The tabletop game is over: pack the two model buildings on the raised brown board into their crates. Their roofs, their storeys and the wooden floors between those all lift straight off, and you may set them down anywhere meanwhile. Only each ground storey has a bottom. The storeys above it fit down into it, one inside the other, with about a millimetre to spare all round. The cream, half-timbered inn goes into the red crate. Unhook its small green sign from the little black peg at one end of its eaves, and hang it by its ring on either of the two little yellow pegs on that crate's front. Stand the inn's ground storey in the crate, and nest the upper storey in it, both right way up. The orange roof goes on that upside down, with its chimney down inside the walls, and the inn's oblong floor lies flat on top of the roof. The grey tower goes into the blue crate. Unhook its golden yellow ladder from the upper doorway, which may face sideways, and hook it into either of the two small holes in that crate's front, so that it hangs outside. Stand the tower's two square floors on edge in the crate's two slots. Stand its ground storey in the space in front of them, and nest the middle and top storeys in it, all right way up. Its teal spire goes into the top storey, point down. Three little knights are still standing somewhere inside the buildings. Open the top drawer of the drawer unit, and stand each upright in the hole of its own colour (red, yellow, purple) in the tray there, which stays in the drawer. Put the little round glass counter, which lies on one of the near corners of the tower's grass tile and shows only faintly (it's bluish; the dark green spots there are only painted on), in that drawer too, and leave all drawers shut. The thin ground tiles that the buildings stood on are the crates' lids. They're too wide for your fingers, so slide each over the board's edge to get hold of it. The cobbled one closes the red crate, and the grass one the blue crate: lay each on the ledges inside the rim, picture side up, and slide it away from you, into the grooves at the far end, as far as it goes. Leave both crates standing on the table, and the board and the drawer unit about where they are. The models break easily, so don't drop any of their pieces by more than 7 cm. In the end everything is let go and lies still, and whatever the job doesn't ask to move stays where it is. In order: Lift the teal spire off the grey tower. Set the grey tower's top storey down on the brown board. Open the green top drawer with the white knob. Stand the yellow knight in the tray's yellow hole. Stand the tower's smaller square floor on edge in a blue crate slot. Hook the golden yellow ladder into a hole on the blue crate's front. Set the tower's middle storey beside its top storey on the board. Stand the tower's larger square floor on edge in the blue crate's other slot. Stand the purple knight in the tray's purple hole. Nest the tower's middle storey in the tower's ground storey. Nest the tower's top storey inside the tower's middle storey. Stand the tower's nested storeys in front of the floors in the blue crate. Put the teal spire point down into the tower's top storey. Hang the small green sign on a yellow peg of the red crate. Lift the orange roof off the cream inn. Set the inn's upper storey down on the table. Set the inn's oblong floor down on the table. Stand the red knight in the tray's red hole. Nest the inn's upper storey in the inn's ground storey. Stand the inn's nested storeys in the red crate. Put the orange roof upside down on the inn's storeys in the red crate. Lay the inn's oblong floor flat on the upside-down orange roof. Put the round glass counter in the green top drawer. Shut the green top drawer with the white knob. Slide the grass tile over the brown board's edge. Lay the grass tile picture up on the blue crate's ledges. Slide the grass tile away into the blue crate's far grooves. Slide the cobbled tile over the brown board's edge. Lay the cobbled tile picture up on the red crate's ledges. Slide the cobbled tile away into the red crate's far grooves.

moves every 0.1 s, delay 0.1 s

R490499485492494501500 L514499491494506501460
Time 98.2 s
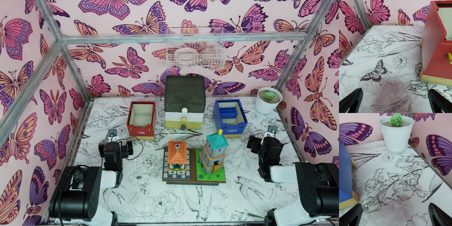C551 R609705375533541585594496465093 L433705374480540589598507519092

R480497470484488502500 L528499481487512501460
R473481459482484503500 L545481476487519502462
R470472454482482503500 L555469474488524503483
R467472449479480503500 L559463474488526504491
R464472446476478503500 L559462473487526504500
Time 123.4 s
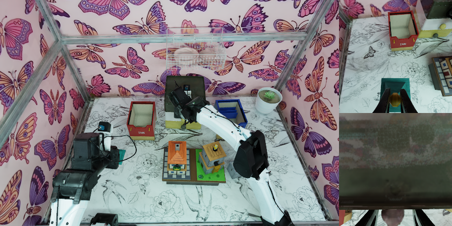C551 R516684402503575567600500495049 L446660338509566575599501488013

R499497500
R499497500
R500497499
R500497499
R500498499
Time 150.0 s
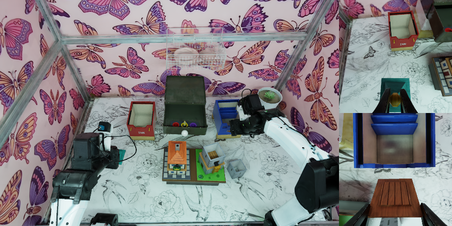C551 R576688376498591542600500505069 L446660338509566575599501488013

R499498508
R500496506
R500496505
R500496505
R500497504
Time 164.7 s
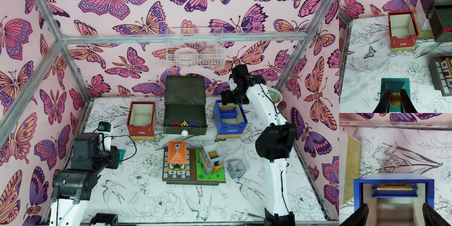C551 R574687417497591541600500505076 L446660338509566575599501488013

R492469482509499501500
R487472472510498502466
R482469472513497502466
R479471459513497503482
R477471450513496503500
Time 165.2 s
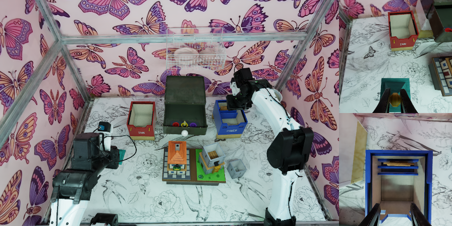C551 R572681403496591542600500508043 L446660338509566575599501488013

R477473439513496503500
R477472437513497503500
R478473435513498503500
R480476436512498502500
R481479435510499502500
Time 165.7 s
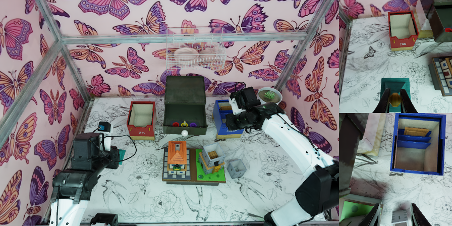C551 R564674372492586550599500516043 L446660338509566575599501488013

R483482434509500502500
R485483438509501502500
R488486441508502502500
R488494446508503503500
R488502449508503503500
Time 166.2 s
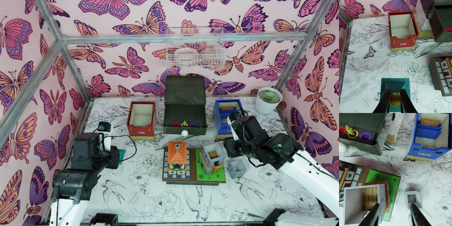C551 R554667344484580559597501524043 L446660338509566575599501488013

R489516455507502503500
R490522463507502503500
R491523475506502503500
R488519484506501504500
R486516498506501505500
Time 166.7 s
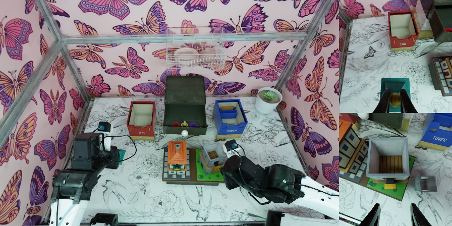C551 R549676324480577561595499532043 L446660338509566575599501488013

R485516507506500506500
R490514513505502504500
R493512515504502503500
R494504513504502502500
R494500510503501502500
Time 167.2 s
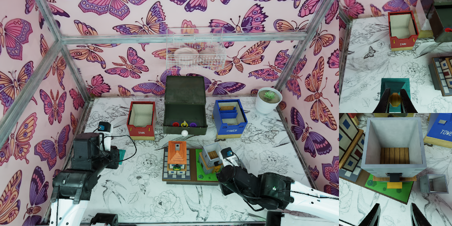C551 R547684324479575562595500532043 L446660338509566575599501488013

R494498507
R495497506
R496498505
R496499504
R497499503
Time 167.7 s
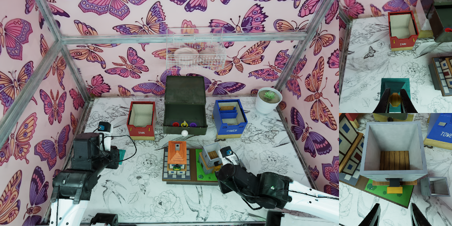C551 R547684325478574563595501532043 L446660338509566575599501488013

R498500502
R500500502
hold
hold
hold
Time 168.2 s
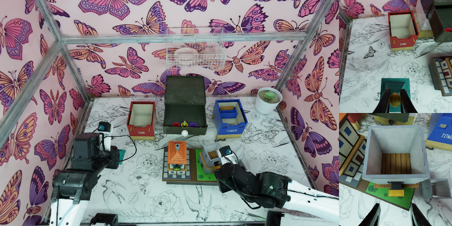C551 R546684326478574564595501532043 L446660338509566575599501488013

hold
R497504505
R494507510500500501500
R494510512
R494510511
R494508507499499501500
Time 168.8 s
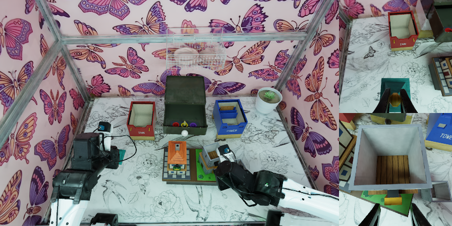C551 R546687329480574565595499530043 L446660338509566575599501488013

R494507505
R494504502
R496502500
R496500498
R496500498
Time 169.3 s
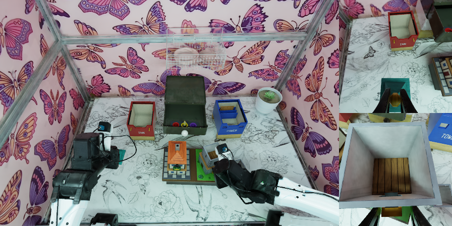C551 R546689331481574565596499529043 L446660338509566575599501488013

R497501498
R497500498
R497500498
R498500498
hold
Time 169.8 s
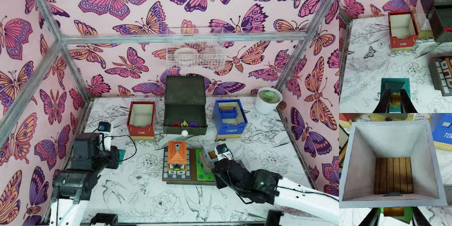C551 R545690331480574564595500530043 L446660338509566575599501488013

hold
hold
R500499500500500500476
R500499500500500500476
R500499500500500500487
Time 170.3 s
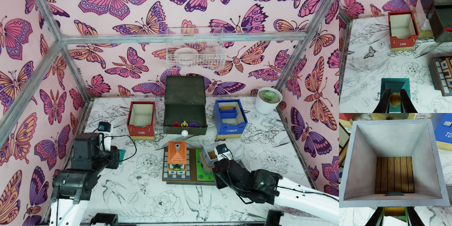C551 R545690331479574564595500531027 L446660338509566575599501488013

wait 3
R500499500500500500506
hold
R500496500501500502500
R501492500502500503500
R501489500502500504500
R501489500502500504500
R501492500502500503500
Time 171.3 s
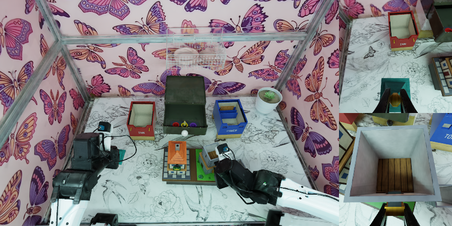C551 R545688331477573564595502531023 L446660338509566575599501488013

R501495500
R501497501
R501498501
hold
hold
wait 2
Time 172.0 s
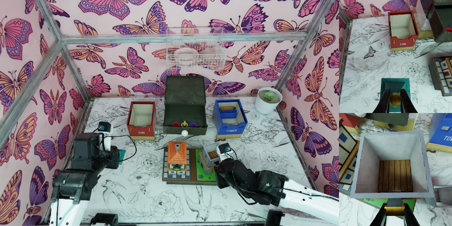C551 R545686330476572565595504531023 L446660338509566575599501488013

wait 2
R501500497500500499500
R502501493500498499500
R504502490499497499500
R506503488499497498500
R508505480498493496500
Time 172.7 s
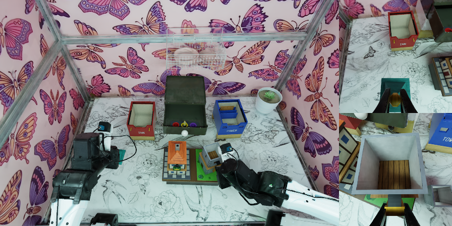C551 R546685330474571566595505531024 L446660338509566575599501488013

R510506473497490495500
R523502482496492494500
R533499494495496494500
R542496510496500495500
R545492519497502496500
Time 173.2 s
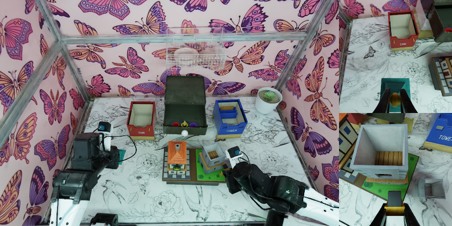C551 R554683326473572564593504535023 L446660338509566575599500488013

R542492532500503498500
R537492543502503500500
R527502553504503500500
R518510561505502500500
R510519561504501500500
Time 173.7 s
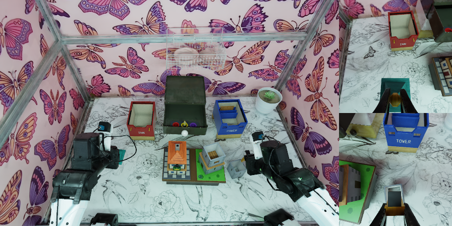C551 R577683342489573567599501515023 L446660338509566575599500488013

R509524558503501501500
R510523553503502501500
R509519551504503501500
R507518547504502501500
R507517544503502501500
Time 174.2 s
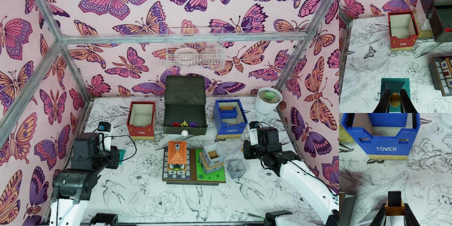C551 R584697360496577564600499508024 L446660338509566575599500488013

R505510542503502502500
R502503542504501502500
R498498540504500502500
R496496536503499502500
R495496531503499502500
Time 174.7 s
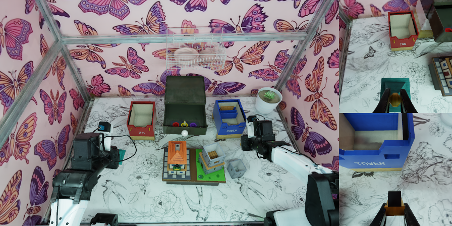C551 R587704373499578562600498504024 L446660338509566575599500488013

R494496528502498502500
R495498522
R495498519
R495499513
R495500509
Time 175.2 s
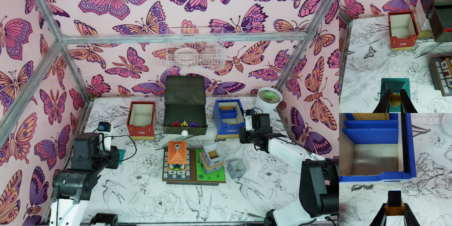C551 R587703381499577563600499504024 L446660338509566575599500488013

R495500507
R495500506
R495500506
R495500506
R496500505
R497500504
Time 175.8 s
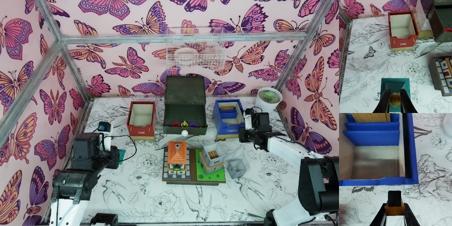C551 R586703382498577563600499505024 L446660338509566575599500488013

R498499502
hold
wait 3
R500500502
R500501504
R500502505
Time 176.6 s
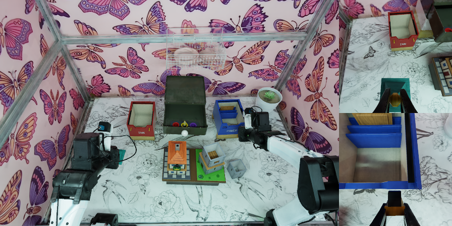C551 R586703383496577564600500505024 L446660338509566575599500488013

R500503505
R500501503
R500500502
hold
hold
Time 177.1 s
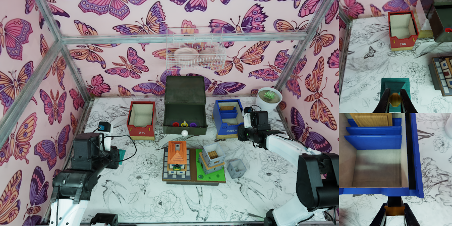C551 R585703385496577564600500505024 L446660338509566575599500488013

hold
R500501503
R500501506
R500502508
R499502507
R500502504
R500501502
hold
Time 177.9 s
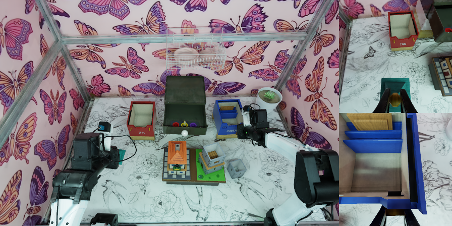C551 R585704387496577564600500505024 L446660338509566575599500488013

hold
R500503500
R500505500499501500500
R500507500
R500507499498501499500
R501505499
R501503499
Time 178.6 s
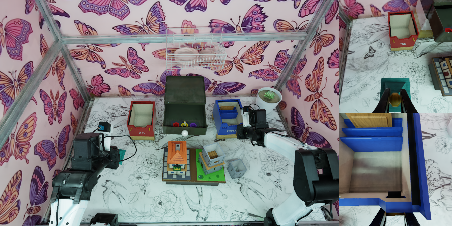C551 R585705387496578563600500505024 L446660338509566575599500488013

R502502499499501500517
R502501499499501500517
R502502499499501500511
R501502499
R500503498
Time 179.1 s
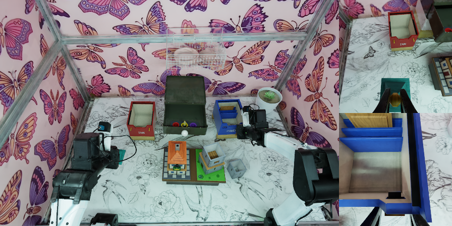C551 R585705388496578563600500505040 L446660338509566575599500488013

R500502498
R500494484497500500500
R501487471494501499500
R492474458492500499500
R484461450493499499500
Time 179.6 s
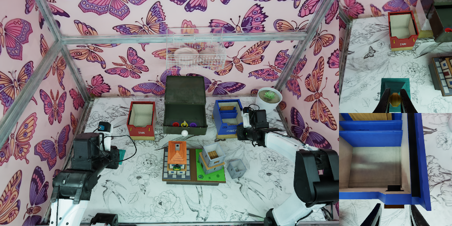C551 R585704384497580560600500505040 L446660338509566575599500488013

R472454445492496499500
R467451444491496498500
R466449444491496498500
R468451442491497498500
R471453441491497497540
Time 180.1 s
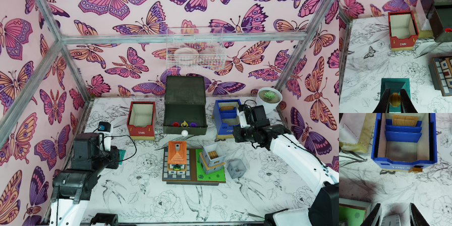C551 R571683369493582557599500513040 L446660338509566575599500488013

R472453441491497497540
R474454445492497497526
R476455448493498497506
R481463455494498497500
R483471462494499497500
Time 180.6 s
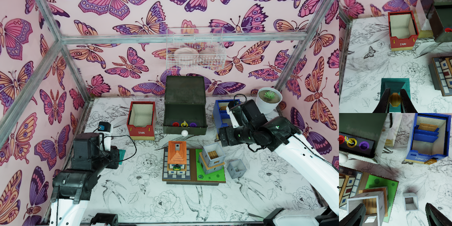C551 R554660352486583553597501524084 L446660338509566575599500488013

R487487469494499496500
R487495473494499496500
R490501477495498497500
R490501482497498498500
R491506488499499499500
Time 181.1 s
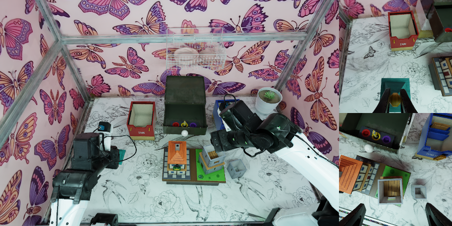C551 R545652342483586549595502530084 L446660338509566575599500488013

R489509492500498500500
R493518498
R496526504
R500527503500501499500
R503522502500501499500
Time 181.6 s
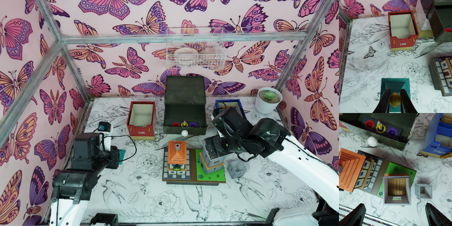C551 R541659340483587546595501532084 L446660338509566575599500488013

R503510500
R504502499
R504498499
R505498498
R505499498
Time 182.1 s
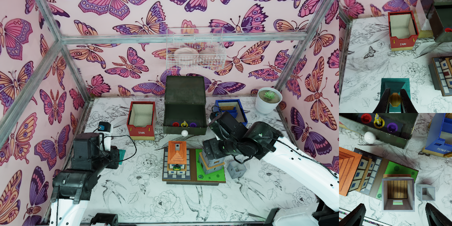C551 R540663341484588546595500532084 L446660338509566575599500488013

R506499497
R505499498
R504499499
R502501500
R502502501
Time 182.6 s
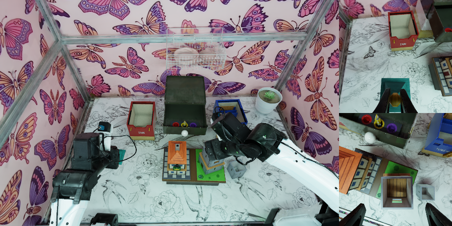C551 R541663340483587547595501532084 L446660338509566575599500488013

hold
hold
hold
hold
R496509506502499502500
R492518511503499503500
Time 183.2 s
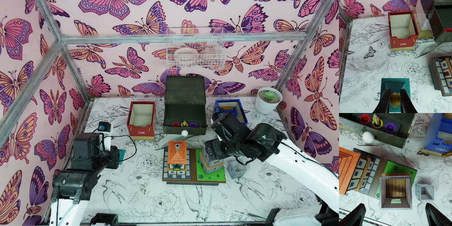C551 R542663340484587547595501531084 L446660338509566575599500488013

R493524511503499502500
R492522510502499502500
R494516507
R497512505501499501500
R497506503
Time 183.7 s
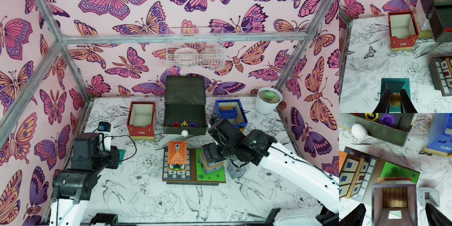C551 R541674343485587547595500531084 L446660338509566575599500488013

R497501502
R497499501
hold
hold
hold
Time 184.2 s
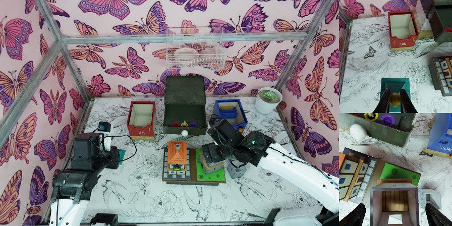C551 R541675343484586548595500531084 L446660338509566575599500488013

R499500499499499500475
R499500499499499501475
R499500499499500501487
R500500499499500500495
R499500499499500500495
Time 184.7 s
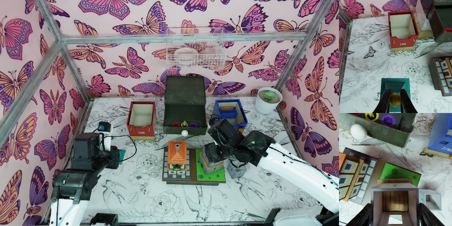C551 R541675344484586548595500532065 L446660338509566575599500488013

R500500499499500500495
R500500499499500500505
hold
R502497497500500501500
R504494495
R505484495
R505474495500500500500
R503468497
R500468499
R501478500501500500500
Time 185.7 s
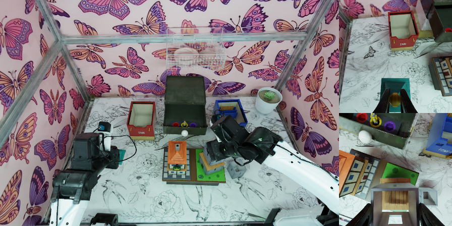C551 R541667342482586548595502532065 L446660338509566575599500488013

R502486502
R505493503500501499500
R507494506
R512497507501502499500
R516498508
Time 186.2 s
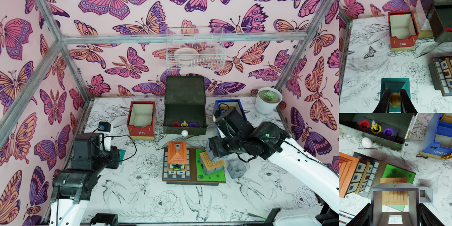C551 R543662343482586548595502531065 L446660338509566575599500488013

R528501510502503500500
R539505510502503500500
R554508514502506500500
R561509518504506500500
R565512524505508500500
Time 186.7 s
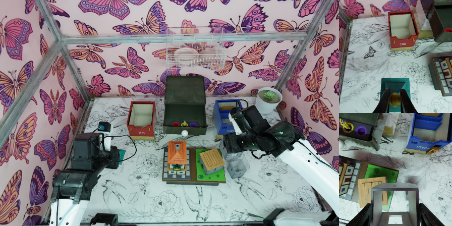C551 R560665347488587548598502520065 L446660338509566575599500488013

R565516526506507500500
R556527527507507500500
R548538527508506499500
R533547523508503499500
R523549522509502499500
